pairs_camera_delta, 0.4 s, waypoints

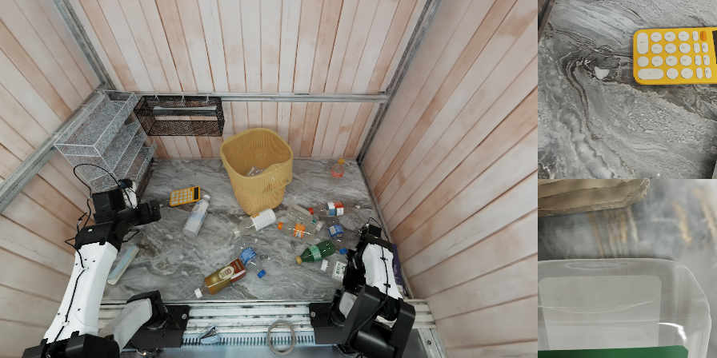R 295 353 808, -3 66 75, -38 69 -62, 92. L -435 104 764, -16 -12 98, 98 -17 14, 94. Camera 882, 1 -64 -77

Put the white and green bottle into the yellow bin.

R: position x=+4 y=+5 z=+17 rotation rx=+1.9 ry=+0.4 rz=-1.0 grip=+1 | L: position x=+0 y=-1 z=+0 rotation rx=+0.5 ry=+0.2 rz=+0.4 grip=+1
